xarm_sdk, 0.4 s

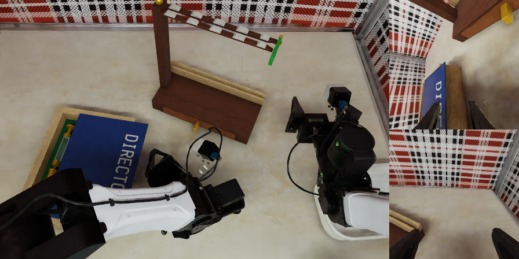R 383 -298 151, 99 -4 -16, -4 -100 5, 87. L 280 50 85, 84 38 -39, -16 -50 -85, 33. Camera -6 0 755, 47 -4 -88, -2 -100 3
right.set_servo_cartesian([383.0, -298.3, 150.7, 162.3, -80.3, 15.4])
right.set_gripper_position(850)
left.set_servo_cartesian([279.7, 50.5, 85.2, -114.5, -21.1, -56.1])
left.set_gripper_position(322)

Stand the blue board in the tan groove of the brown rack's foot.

right.set_servo_cartesian([383.0, -298.3, 150.8, 162.3, -80.3, 15.4])
left.set_servo_cartesian([290.1, 66.5, 73.8, -108.6, -18.3, -56.1])
left.set_gripper_position(327)
